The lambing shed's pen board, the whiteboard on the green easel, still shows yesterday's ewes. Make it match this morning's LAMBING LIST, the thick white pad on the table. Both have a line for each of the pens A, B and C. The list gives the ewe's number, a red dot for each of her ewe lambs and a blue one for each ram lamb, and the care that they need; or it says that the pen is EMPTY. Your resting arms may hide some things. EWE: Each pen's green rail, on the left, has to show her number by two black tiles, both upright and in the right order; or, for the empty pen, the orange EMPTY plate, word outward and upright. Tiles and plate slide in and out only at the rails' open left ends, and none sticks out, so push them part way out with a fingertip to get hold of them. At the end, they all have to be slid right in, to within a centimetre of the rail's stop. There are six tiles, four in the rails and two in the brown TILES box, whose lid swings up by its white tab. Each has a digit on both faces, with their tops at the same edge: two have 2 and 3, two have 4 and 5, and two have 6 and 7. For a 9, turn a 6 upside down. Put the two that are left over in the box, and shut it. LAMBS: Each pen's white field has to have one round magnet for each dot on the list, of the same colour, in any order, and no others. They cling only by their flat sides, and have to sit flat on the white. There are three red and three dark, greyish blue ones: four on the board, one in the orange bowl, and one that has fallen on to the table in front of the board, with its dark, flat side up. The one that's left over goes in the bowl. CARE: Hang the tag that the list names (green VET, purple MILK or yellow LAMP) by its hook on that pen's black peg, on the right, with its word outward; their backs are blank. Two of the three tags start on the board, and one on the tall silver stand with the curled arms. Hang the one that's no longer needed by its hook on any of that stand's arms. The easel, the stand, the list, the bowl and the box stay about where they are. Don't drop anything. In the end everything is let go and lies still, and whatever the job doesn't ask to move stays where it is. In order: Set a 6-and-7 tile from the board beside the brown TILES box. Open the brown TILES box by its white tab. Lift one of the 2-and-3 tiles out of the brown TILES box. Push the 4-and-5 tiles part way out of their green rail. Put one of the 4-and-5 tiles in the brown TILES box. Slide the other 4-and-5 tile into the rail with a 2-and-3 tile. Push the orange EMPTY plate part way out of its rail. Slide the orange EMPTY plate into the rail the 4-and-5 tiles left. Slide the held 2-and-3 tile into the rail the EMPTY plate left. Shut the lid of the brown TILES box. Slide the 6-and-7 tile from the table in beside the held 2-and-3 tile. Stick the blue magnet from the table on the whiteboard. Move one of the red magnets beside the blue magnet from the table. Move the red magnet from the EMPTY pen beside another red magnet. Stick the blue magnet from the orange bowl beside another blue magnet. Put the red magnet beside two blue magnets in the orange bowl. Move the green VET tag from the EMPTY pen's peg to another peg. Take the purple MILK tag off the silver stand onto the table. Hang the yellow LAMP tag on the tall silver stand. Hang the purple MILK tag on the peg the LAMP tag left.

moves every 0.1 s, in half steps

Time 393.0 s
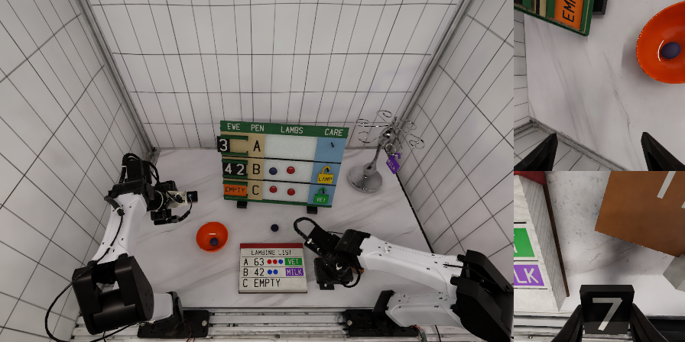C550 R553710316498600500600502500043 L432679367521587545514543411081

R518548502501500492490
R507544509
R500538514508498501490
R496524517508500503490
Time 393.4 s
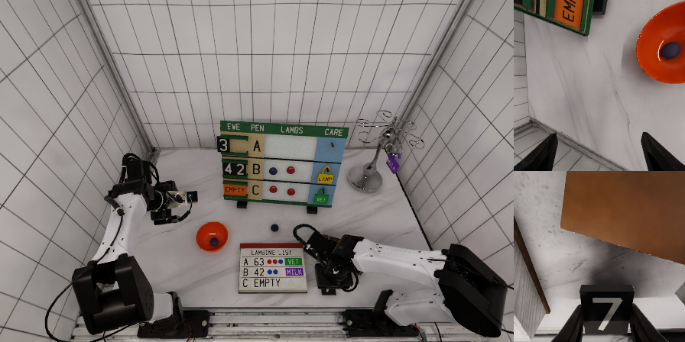C550 R555717315501600498600499500043 L432679367521587545514543411081

R496512517508500503490
R498502516508498503490
R502500512506498501490
R505500509
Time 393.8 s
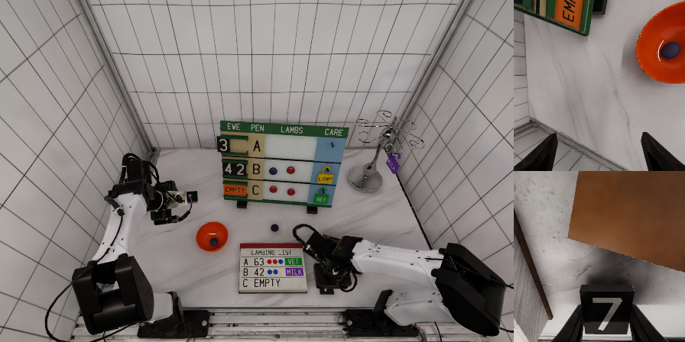C550 R554718316500600499600500500043 L432679367521587545514543411081

R505500509
R505500507
R503500506
R503498504
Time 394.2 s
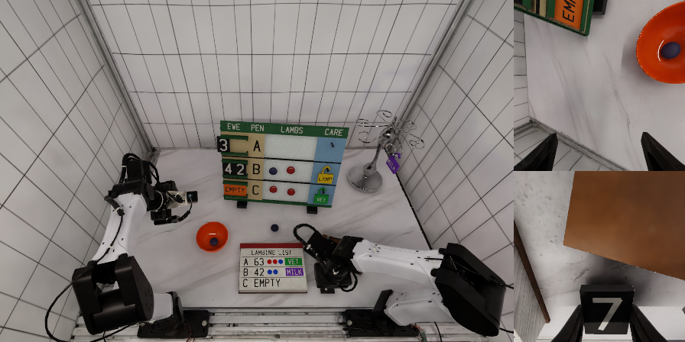C550 R555718316500600501600500501043 L432679367521587545514543411081

hold
hold
hold
hold
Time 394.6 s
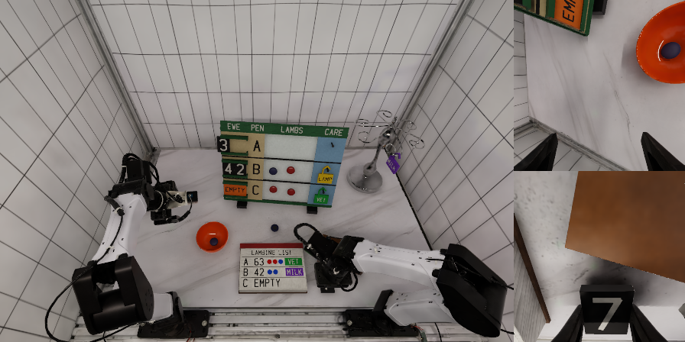C550 R555718317500600501600500501043 L432679367521587545514543411081

hold
R500500498500502500518
R500500498500502500518
R500500498500502500513
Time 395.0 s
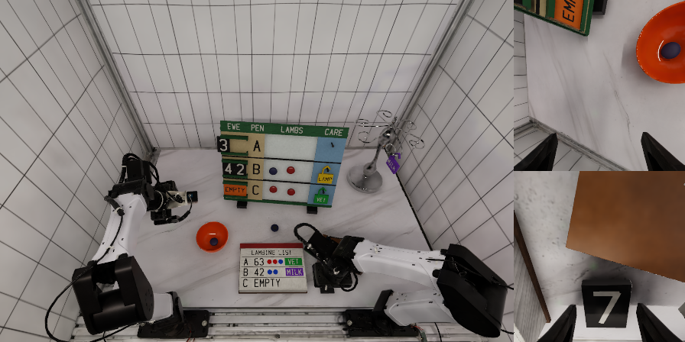C550 R555718317500600502600500501059 L432679367521587545514543411081

hold
hold
hold
R502474498
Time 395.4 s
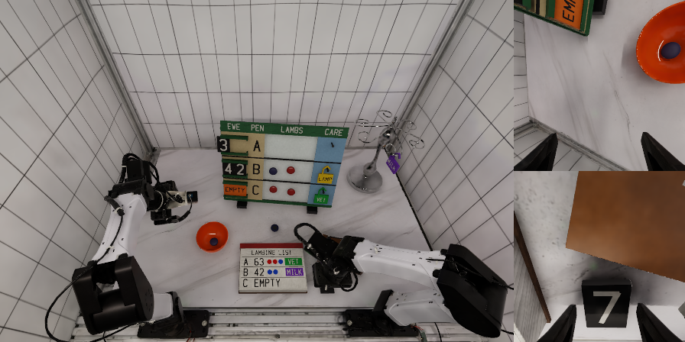C550 R555718317500600501600500500059 L432679367521587545514543411081

R502448498
R500420498498500498510
R498404498496500501510
R503450494495500497506
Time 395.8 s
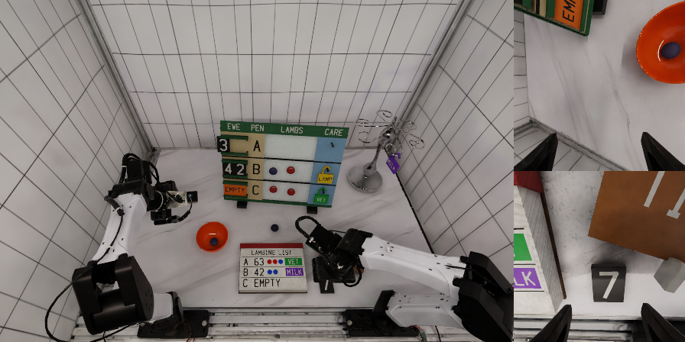C550 R554709318498600503600502500069 L432679367521587545514543411081

R511500488493500495500
R510520486491498493500
R507518491494500497500
R497506496
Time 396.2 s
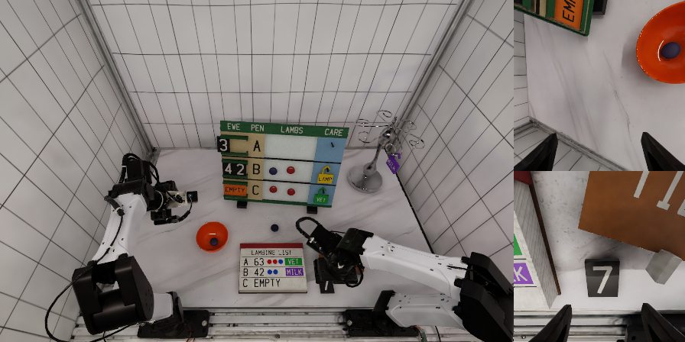C550 R556708316501600501600499500069 L432679367521587545514543411081

R496504499
R494502499
R494502499
R496502499
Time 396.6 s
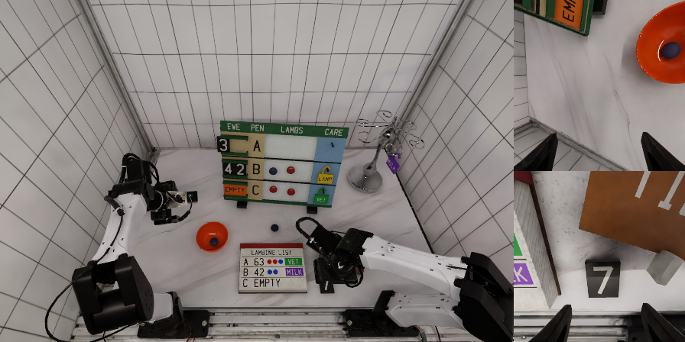C550 R556708316500600501600500500069 L432679367521587545514543411081

R496502499
hold
hold
hold
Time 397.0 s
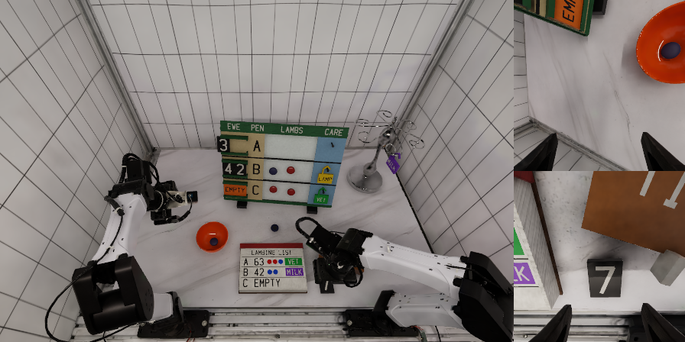C550 R555708316500600500600500500069 L432679367521587545514543411081

hold
hold
R500518502500498498500
R501538504500496498500
R500552502
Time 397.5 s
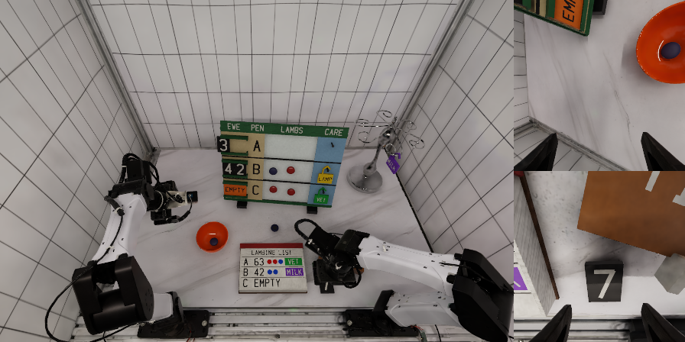C550 R556712315501600498600499500069 L432679367521587545514543411081

R499552504
R491540509503496504500
R489534512505496505500
R489520512505496505500
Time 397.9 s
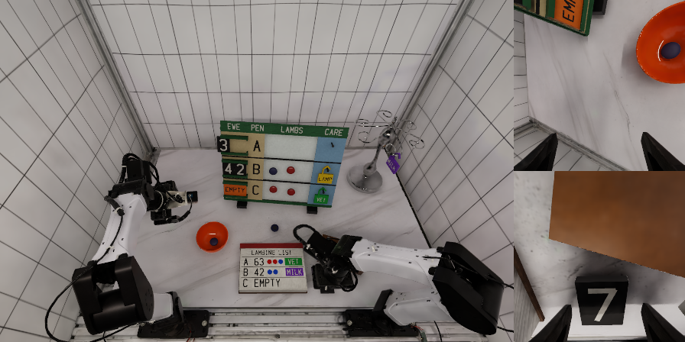C550 R556718315502600498600498501069 L432679367521587545514543411081

R493510509505498503500
R493500509
R497500506
R499500504
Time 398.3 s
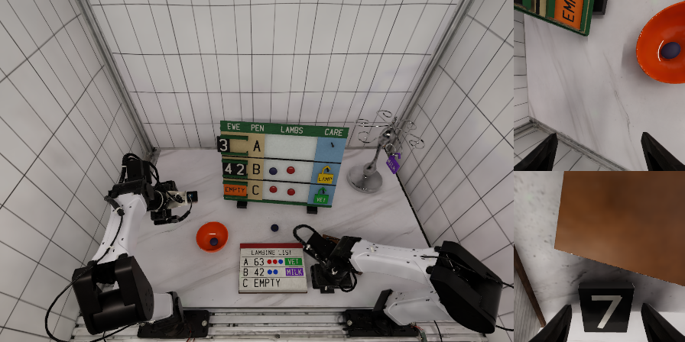C550 R555720316501600499600499502069 L432679367521587545514543411081

hold
hold
hold
R500498502500498500466
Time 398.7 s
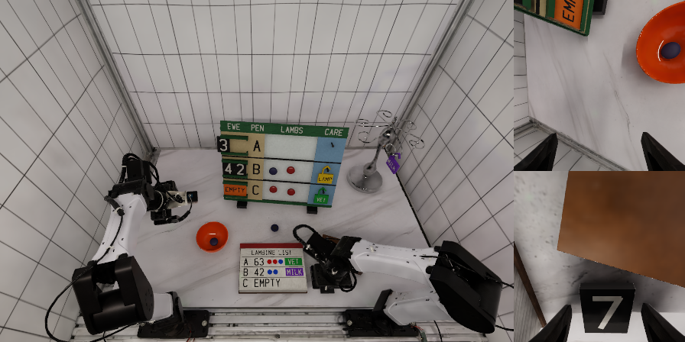C550 R555720316501600499600499502069 L432679367521587545514543411081

R500498502500500500466
R500498502500500500481
R500498502500500500492
R500498500500500500492
R498498500500500500492
R500478500
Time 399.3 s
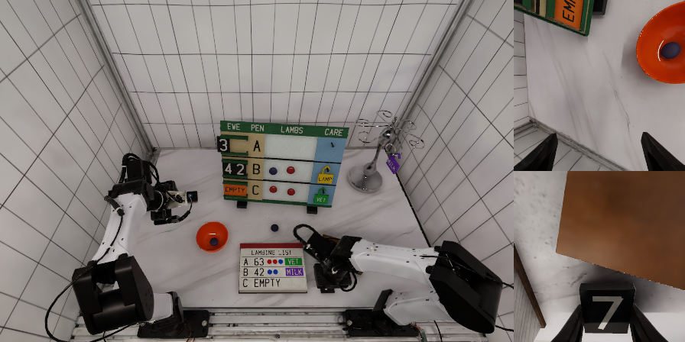C550 R555720316501600499600499502043 L432679367521587545514543411081

R500456500
R492430497
R485414492503500504490
R499456490502504502490
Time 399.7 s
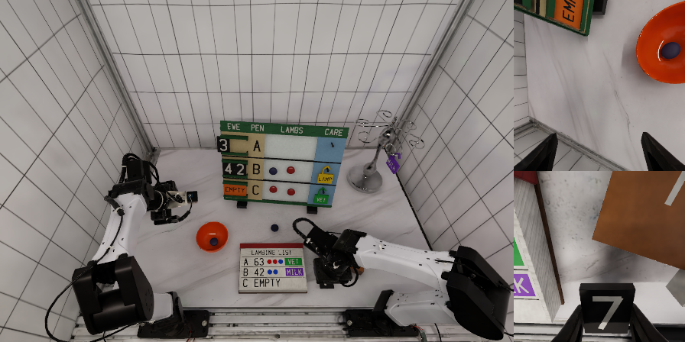C550 R553710317498600501600502503043 L432679367521587545514543411081

R516504488499506496490
R523538489497506494490
R517548492497504494490
R504544499
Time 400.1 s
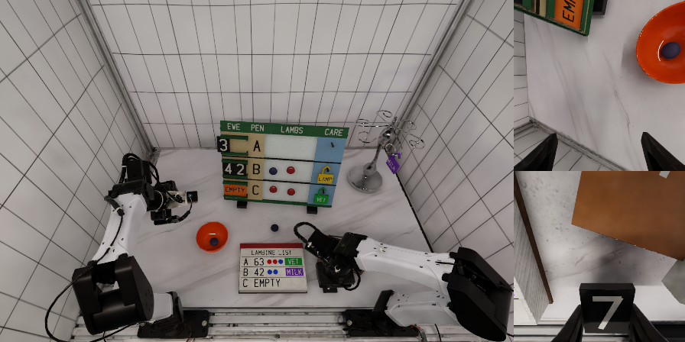C550 R556713315502600498600498503043 L432679367521587545514543411081

R497540506
R495526507505504503490
R497516505505504503490
R497506505504504501490
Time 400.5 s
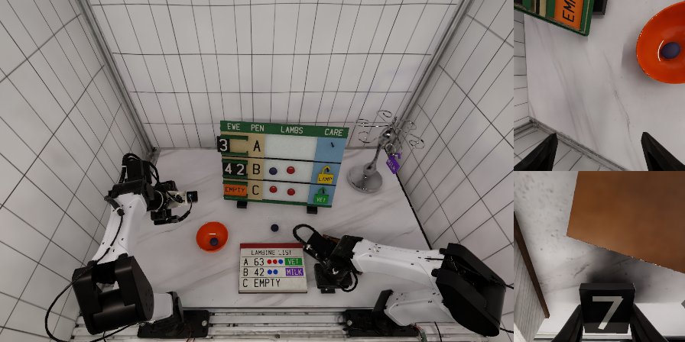C550 R555718316501600499600499502043 L432679367521587545514543411081

R500504502
R502504502
R502504500
R504504499
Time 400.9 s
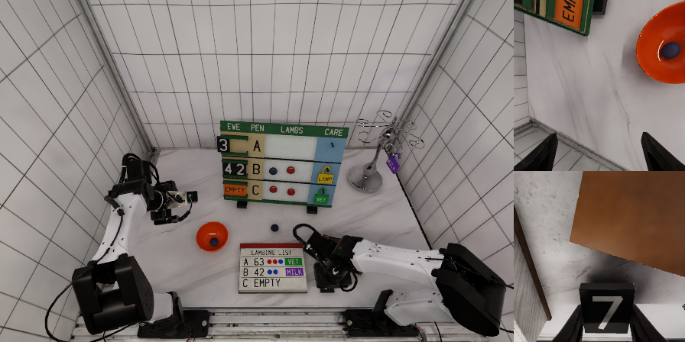C550 R555718316500600500600500501043 L432679367521587545514543411081

R504504497
hold
hold
hold
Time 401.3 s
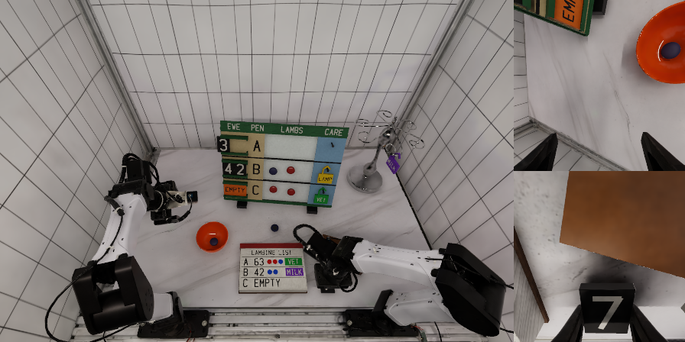C550 R555718316501600500600499500043 L432679367521587545514543411081

hold
R500500500498500500518
R500500500498500502518
R500500500500500502513
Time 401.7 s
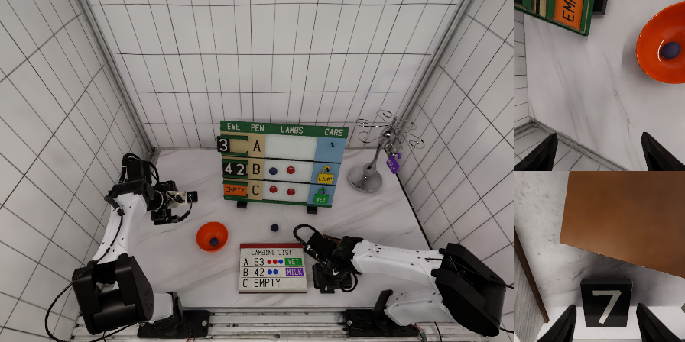C550 R555718316501600500600499500059 L432679367521587545514543411081

hold
hold
hold
R498470500
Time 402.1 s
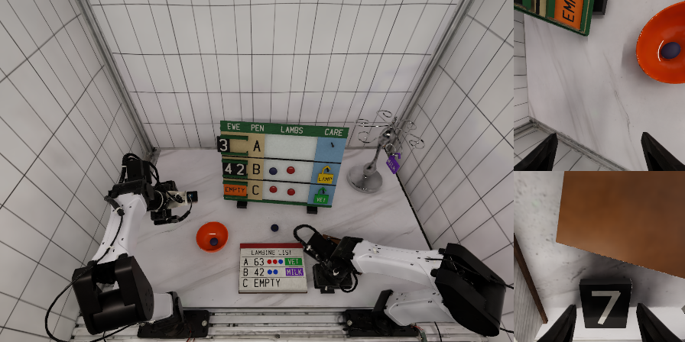C550 R556718316501600500600499500059 L432679367521587545514543411081

R498444500
R498416500498500500510
R498402502498500500510
R506448497495500497506
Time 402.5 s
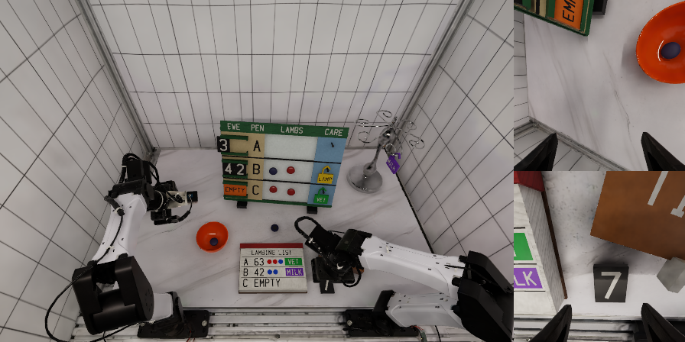C550 R553707318498600503600502500069 L432679367521587545514543411081

R513498490493498495500
R514520486493498493500
R511518488493498495500
R501506496
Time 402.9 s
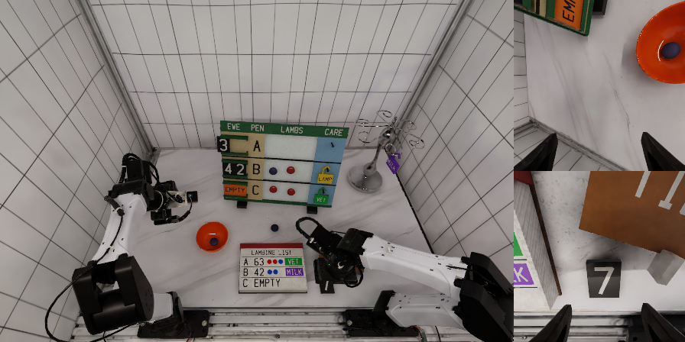C550 R556708316500600501600500499069 L432679367521587545514543411081

hold
hold
hold
R498520500
R498538502498496500500
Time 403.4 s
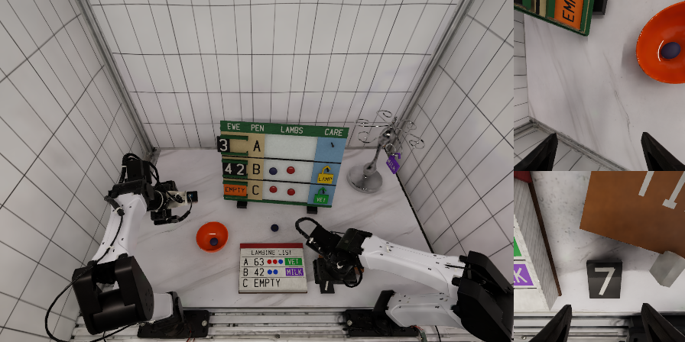C550 R555709316500600500600500500069 L432679367521587545514543411081

R500552500
R498552502
R493542505
R489536510
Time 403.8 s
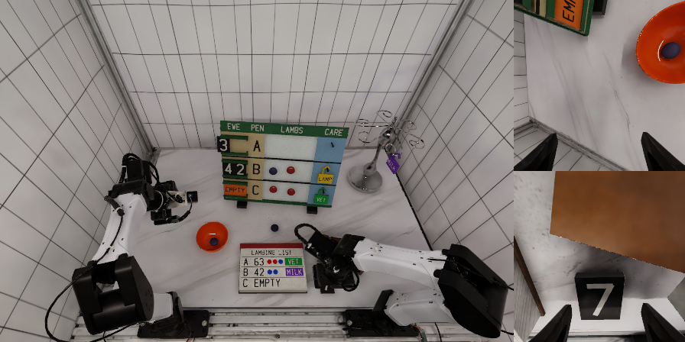C550 R557717315502600498600498501069 L432679367521587545514543411081

R489522510
R491510507
R493502505
R496500503
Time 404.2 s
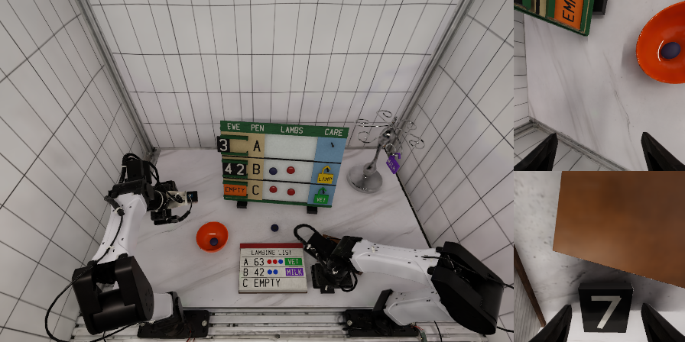C550 R556720316500600499600500501069 L432679367521587545514543411081

hold
hold
hold
R500500500500500500466
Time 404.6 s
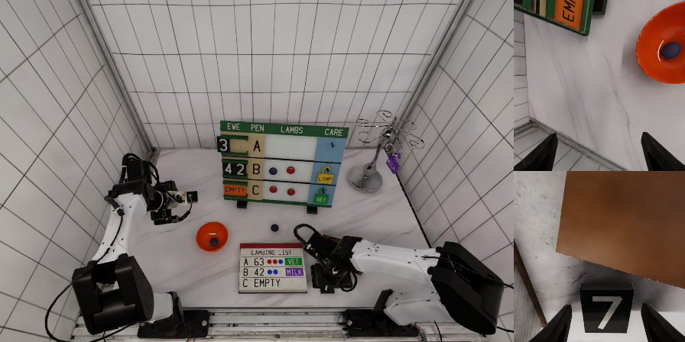C550 R555720316500600500600500501061 L432679367521587545514543411081

R500500500500500498466
R500500500500500498481
R500500500500500498492
R500500500500500500492
R500500500500500500492
R500480500
R502458500
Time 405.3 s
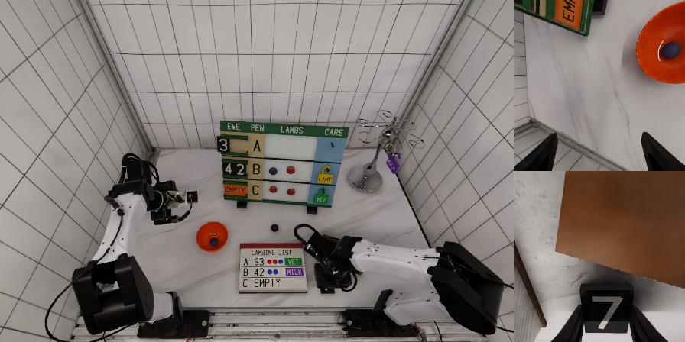C550 R556719316501600499600499501043 L432679367521587545514543411081

R494430497
R483410496503500504490
R494448497
R512496496500504498490
